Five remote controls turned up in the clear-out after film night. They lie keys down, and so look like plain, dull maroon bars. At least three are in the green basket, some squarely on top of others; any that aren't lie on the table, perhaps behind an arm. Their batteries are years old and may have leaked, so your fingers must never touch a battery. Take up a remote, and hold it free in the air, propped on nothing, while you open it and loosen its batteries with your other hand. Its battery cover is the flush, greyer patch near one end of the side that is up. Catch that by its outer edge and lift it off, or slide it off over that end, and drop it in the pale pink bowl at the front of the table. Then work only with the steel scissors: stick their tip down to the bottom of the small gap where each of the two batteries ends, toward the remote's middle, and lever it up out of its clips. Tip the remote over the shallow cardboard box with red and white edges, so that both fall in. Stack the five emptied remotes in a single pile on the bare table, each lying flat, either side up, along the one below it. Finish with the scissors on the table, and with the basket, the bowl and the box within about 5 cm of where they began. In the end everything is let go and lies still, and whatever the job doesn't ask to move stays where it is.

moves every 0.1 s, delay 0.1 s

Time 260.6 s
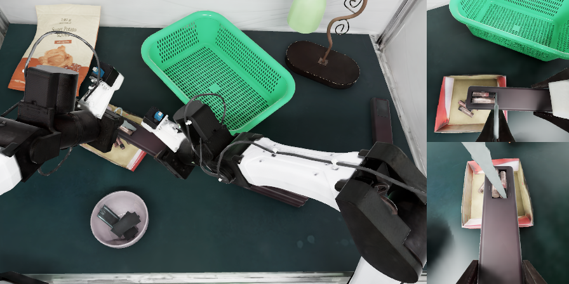C561 R482665331439571534549501587046 L461644339537572559587496451004

R499500498 L498505492512499515497
R499500498 L500506491514499519497
R499500498 L501507490516499522497
R499500498 L499508491517499521497
R499500498 L497509491517500520497
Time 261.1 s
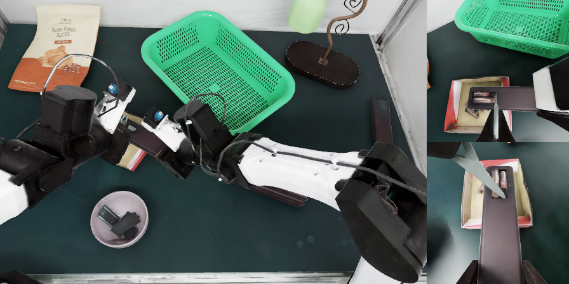C561 R482665331439571534549501587046 L464645336527566570586516451004

R499500498 L495509493516500518497
R499500498 L493509494515500517497
R499500498 L492508496513500515497
R499500498 L490508497512499513497
R498500498 L489506498508498511497
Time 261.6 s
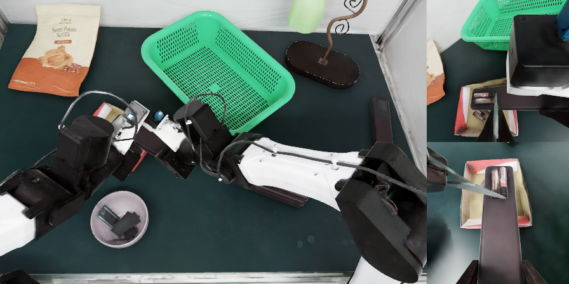C561 R482665331439571535550500587046 L466646334521556580580537453004

R498500498 L489504499505497509497
R498500497 L488499503497496503497
R499500497 L488496506490494498497
R499500497 L488496505491494498497
R500501498 L491499503493495498497
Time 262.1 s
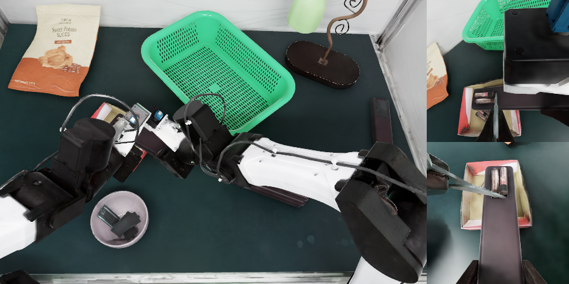C561 R482664331439571535550500587046 L465646334520556581579539453004

R501503497 L491502500497496500497
R501503497 L492503500498497502497
R501503497 L492503500498498502497
R501502497 L492503500499498502497
R501502498 L493502500499498502497
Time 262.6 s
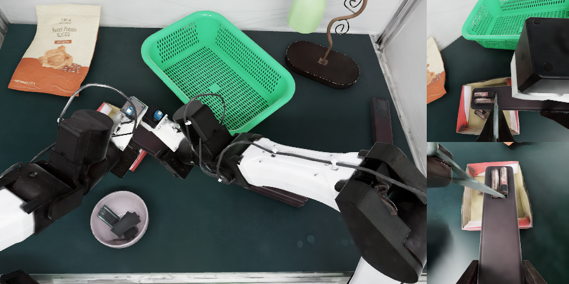C561 R481664331438571535550501587046 L465645334520559578581534453004

L494502500500498502497
L494501501500498502497
L494501501500498502497
L494501501500498502497
L496492503495496502497
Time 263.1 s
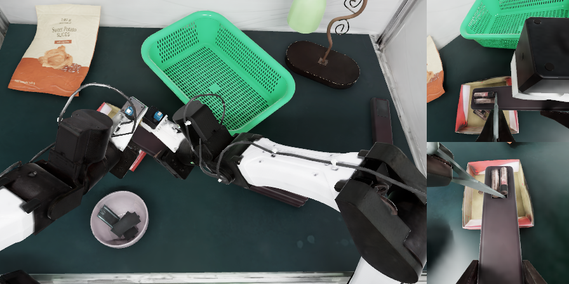C561 R482664331439571534549501587046 L465646334521560577581533452004

L499483505490495501497
L497472503487495494497
R503502502 L495463499488497486497
R506506501500502497490 L494457492492499486497
R510509502499503496490 L498452487497501489497
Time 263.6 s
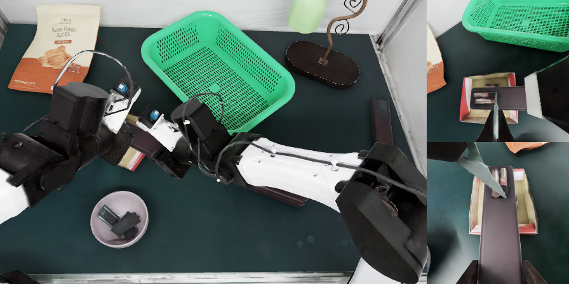C561 R478662330434568533546502589046 L462639335519571568585523453004

R513510504499504495490 L490450489500499491497
R516511508499506494490 L477457492500496492497
R516511510499507494490 L473474494498494496497
R515507509504508490490 L468481497496492494497
R512502508508509486490 L468481500495491492497
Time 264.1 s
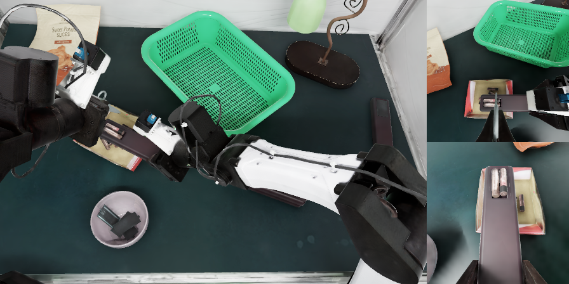C561 R478663328435570531544502590046 L458622334527567569589510455004

R509498506509508486490 L468480502497490491497
R504491505511506486490 L469478503497491491497
R502488505513506486490 L469481503496492490497
R503488506512506486490 L470483504496492491497
R504488506514506483490 L471483504496492491497
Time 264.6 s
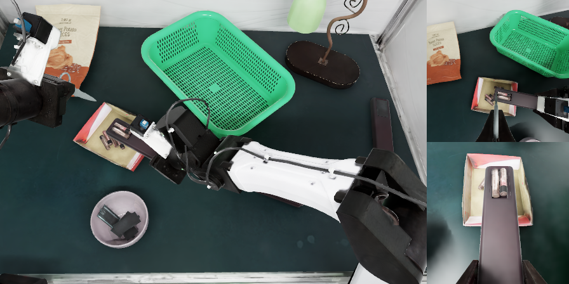C561 R480663329449576541549485586046 L444613337527566570595495468004

R506489507515506480490 L474484503496493491497
R507490507516506477490 L481489502497495494497
R508494506516506475490 L491495499498498497497
R510500507515507472490 L499501496
R512506506514507470490 L499502496
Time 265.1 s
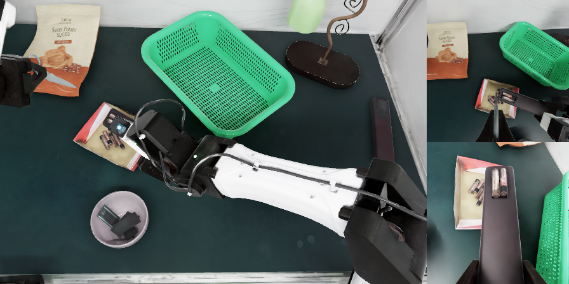C561 R479654329465575557547461579047 L436608340529565570596484475004

R514507506514506469490 L498501498
R515505506514505468490 L497501499
R514502506514504468490 L497500499
R513500506514504468490 L497500499
R513499505514503468490 L497500500
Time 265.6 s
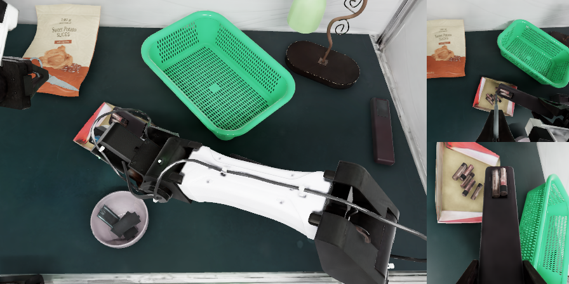C561 R479651330489572569533437571047 L437609339530566569595483475004

R514500505513502467490 L497499500
R514499505513501466490 L498499500
R513499505513500465490
R512498504512499465490
R511498504512498464490
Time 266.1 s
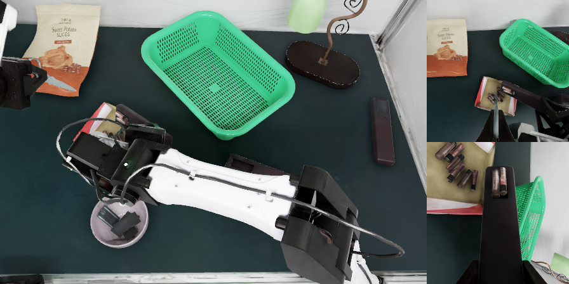C561 R478647331508563578510422562046 L436609339528566569596484476004

R510497504511497464490
R509497504511496464490
R508497504510495464490
R507497503509494465490
R507498503508496470490
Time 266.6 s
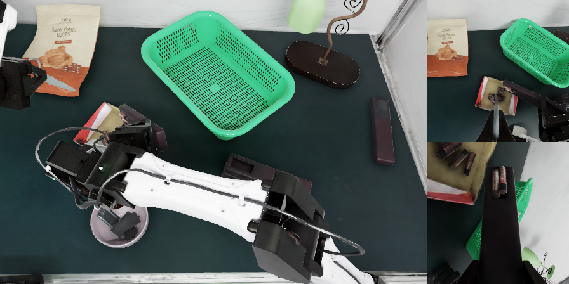C561 R477644332519552583484418555046 L436609339528567569596485476004

R506498503508495471490
R504498503507495471490
R503500503507495473490
R503502502506497479490
R505504501505499483490
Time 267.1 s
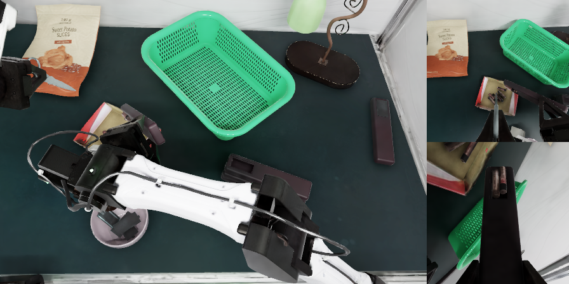C561 R476641334524543587460423549047 L436609339528566569596485476004

R505505501505500487490
R505506501505501489490
R505506501505501489490
R505507501505501490490
R504506500504501491490
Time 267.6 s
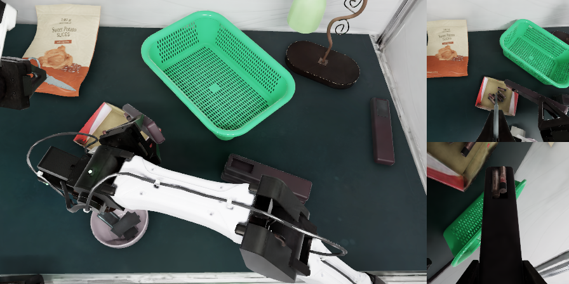C561 R476641334525540588454425547047 L436608339528566570596485476004

R504502500503501494490
R503499500502500497490
R502497500
R501497500
hold
